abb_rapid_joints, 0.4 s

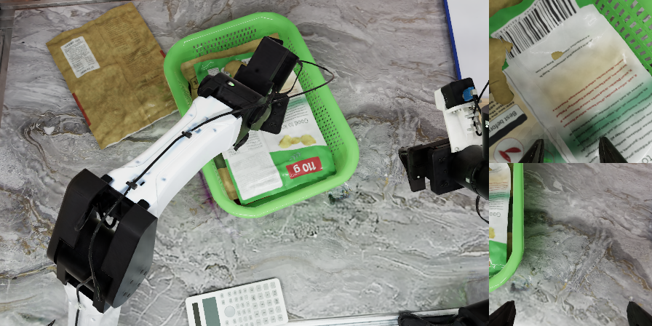R joints 12 57 51 -44 0 0, 278 -246 184, 62 14 -77, 21 -98 -1, 87. L joints -38 121 98 -40 -7 -15, 415 3 84, 43 -18 -89, -38 -93 0, 43. Camera 41 54 835, 34 -1 -94, -8 -100 -1
T_ROB_R: MoveAbsJ [12.0,57.3,50.9,-43.5,-0.1,-0.4], vmax, fine, tool0;
T_ROB_R: g_MoveTo 86.8;
T_ROB_L: MoveAbsJ [-37.6,121.2,98.0,-40.2,-7.2,-14.6], vmax, fine, tool0;
T_ROB_L: g_MoveTo 43.4;

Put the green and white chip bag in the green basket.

T_ROB_R: g_MoveTo 87.0;
T_ROB_L: MoveAbsJ [-38.0,116.1,101.4,-51.7,-7.6,-14.9], vmax, fine, tool0;
